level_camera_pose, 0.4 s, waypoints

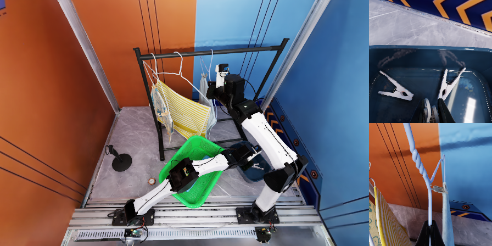R 121 431 604, -33 18 93, 94 15 31, 3. L 376 820 404, 71 64 30, 40 -2 -92, 18. Camera 877, 0 77 64, 100 0 0
R530608401467518593594515531003 L594705351571564530540498408018

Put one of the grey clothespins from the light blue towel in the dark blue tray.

R530608401467518593594515531000 L594705354572561533542500409004
